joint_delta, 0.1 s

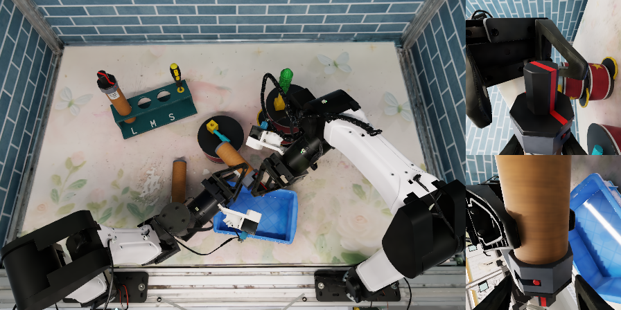R joints 24 100 81 -84 -51 -18, 196 -71 180, -46 66 -60, 35 -48 -80, 63. L joints -59 96 22 78 -12 91, 239 -30 177, 68 -73 6, 4 -5 -100, 37. Camera 10 -12 845, 37 1 -93, 0 -100 -1

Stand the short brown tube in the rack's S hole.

R485478500475520470501 L495499503497487500489
